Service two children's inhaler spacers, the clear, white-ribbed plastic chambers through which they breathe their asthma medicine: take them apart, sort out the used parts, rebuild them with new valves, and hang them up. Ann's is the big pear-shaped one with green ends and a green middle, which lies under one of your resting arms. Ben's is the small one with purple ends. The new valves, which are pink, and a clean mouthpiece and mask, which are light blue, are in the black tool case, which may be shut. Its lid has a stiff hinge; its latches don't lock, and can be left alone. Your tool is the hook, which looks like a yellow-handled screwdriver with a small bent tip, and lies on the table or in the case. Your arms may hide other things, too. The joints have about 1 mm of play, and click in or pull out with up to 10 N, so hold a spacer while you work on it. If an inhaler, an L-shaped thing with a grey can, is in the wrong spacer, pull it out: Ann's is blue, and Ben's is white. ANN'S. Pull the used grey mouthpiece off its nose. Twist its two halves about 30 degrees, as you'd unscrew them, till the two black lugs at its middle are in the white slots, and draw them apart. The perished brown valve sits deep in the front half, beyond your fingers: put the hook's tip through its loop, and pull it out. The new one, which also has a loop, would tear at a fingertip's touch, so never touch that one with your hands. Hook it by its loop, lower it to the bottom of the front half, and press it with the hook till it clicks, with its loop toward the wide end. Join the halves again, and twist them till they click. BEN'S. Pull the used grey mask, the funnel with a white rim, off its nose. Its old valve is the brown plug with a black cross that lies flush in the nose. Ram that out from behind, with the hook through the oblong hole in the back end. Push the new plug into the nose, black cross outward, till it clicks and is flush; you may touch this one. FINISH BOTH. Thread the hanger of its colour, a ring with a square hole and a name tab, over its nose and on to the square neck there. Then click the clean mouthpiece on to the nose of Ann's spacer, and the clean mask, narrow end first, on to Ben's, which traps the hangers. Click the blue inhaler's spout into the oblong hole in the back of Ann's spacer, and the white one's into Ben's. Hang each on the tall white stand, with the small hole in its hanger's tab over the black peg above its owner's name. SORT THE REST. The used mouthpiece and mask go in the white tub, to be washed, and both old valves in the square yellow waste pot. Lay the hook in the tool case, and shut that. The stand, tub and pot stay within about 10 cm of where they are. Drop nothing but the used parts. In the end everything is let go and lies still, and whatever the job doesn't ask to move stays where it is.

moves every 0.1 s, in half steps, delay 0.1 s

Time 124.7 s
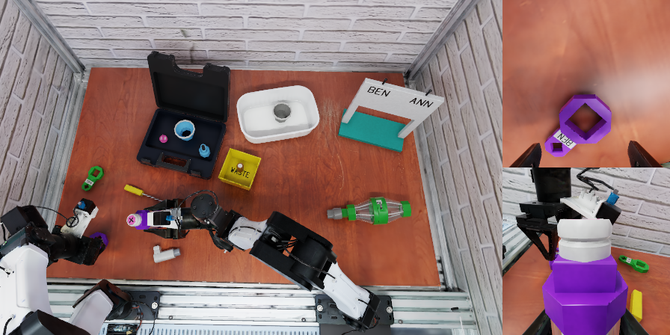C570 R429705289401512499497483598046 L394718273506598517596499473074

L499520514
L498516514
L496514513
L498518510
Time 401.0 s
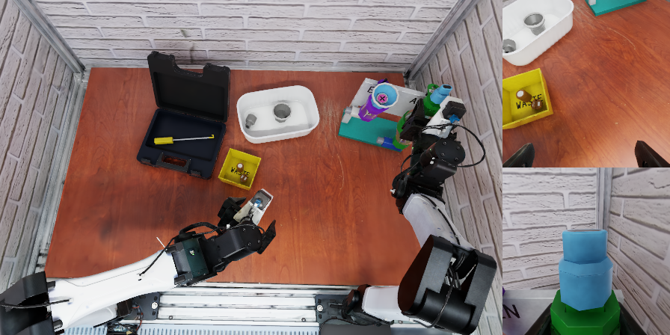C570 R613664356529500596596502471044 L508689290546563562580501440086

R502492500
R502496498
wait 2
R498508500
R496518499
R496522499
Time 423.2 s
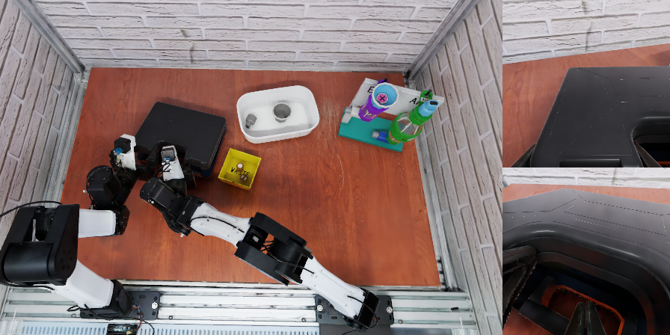C570 R446717337483542589598505517000 L426707341523527594597498477072

R506522491494498491500 L494538489485500505500
R506522491496498491500 L496532491487500504500
R506522491496498491500 L495526493489500504500
R505522493493498493500 L497518495493500503500
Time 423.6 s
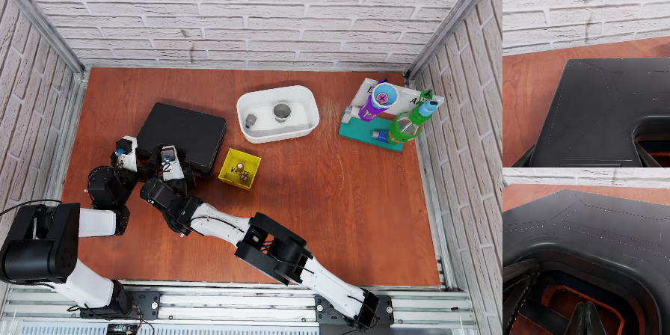C570 R446717337483542589598505517000 L426710341523530592597498476072

R505522493494498491500 L497512495
R506522491494498491500 L496506497
R506522491496498491500
R506522491495498493500
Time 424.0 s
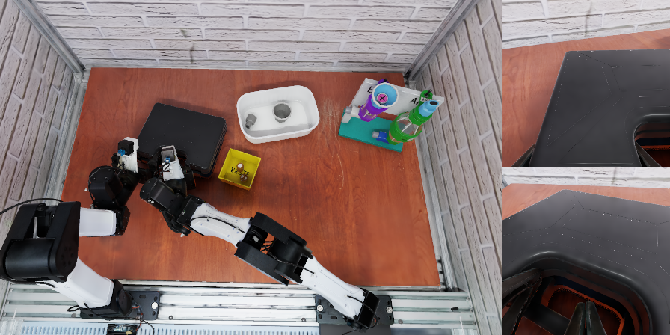C570 R446718337483542589598505517000 L426712340523534591597499476072

R505522493495498493500 L498496500
R506522491495498493500 L498496500
R506522491495498493500 L498496500
R506522491495498493500 L498496500
R507522493495498493500 L498496500
R506522491495498493500 L498496500
R506522491496498491500
R506522491496498491500 L498496500
R508522491495498493500 L498496502502500500517
R507522493495498493500 L500496502502500500517
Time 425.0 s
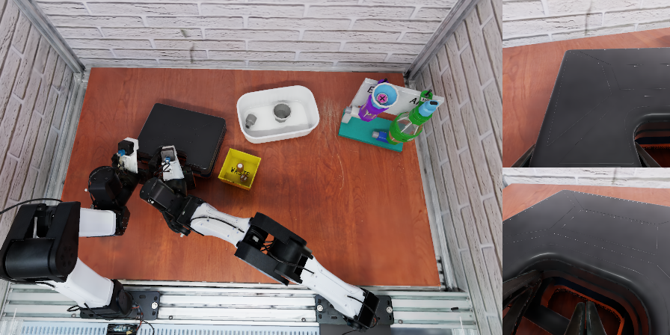C570 R446718337483542589598505517000 L425713339522534591597499477079

R507522493495498493500 L503492505502500498509
R507522493494498491500 L509490508
R507522493496500491500 L509490506
R507522493496498491500 L509490508
R503494482495498493500 L508480503498500498500
R501466472495498493500 L506470499496500497500
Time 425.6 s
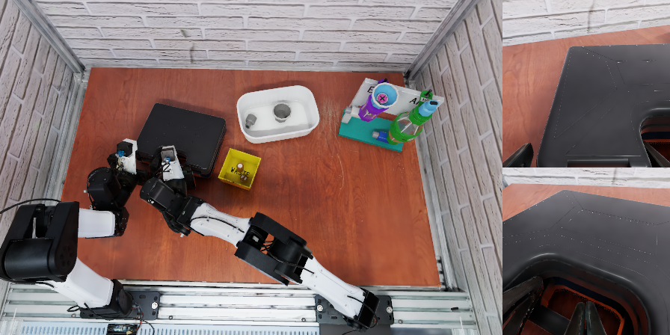C570 R446718337483542589598505517000 L424713339522535591597500477088

R498446465493498493500 L505462497494500497500
R501446470495500493500 L504434501500500498500
R496448475 L503422505504498499500
R490448478 L504436503
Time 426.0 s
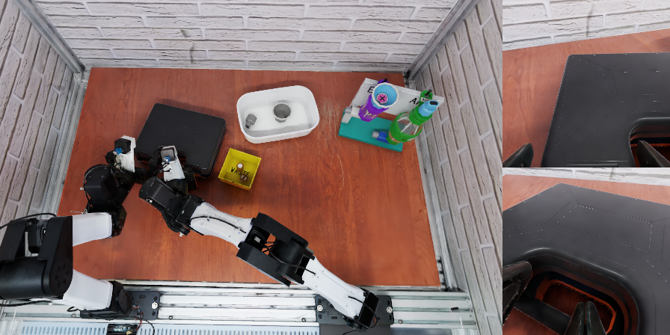C570 R448718336485546588599500516000 L425705339522534591597500477088

R487448479 L474464510
R487448479 L445492512
R487448479 L430500514
R487448483503498505500 L451512512500504500500
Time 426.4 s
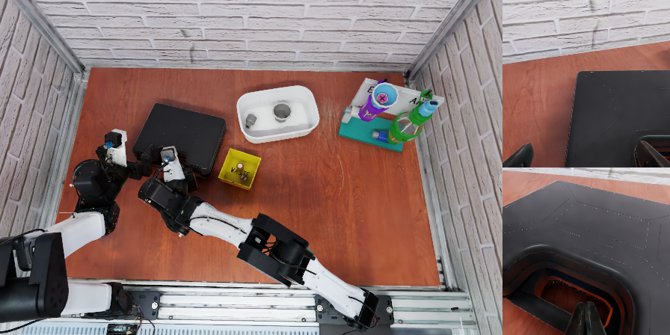C570 R448717334487548587599498517000 L417700341518533593598499481088

R485450491504498509500 L480526509502508500500
R485452503506500513500 L501534504504510501500
R488452512507502516500 L503524505508508501500
R487452516509502518500 L501510504510506502500
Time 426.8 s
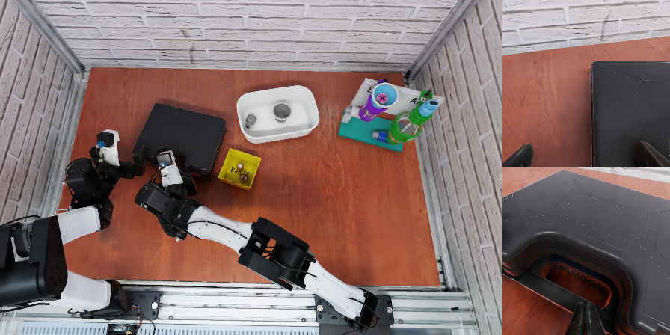C570 R448718331487550586598494518000 L415706342520535592598498480088

R487454514509502516500 L500508500508506501500
R487454516509502516500 L500508498506504501500
R489460514510502514500 L501512496
R494470513506502511500 L501516494500504500500
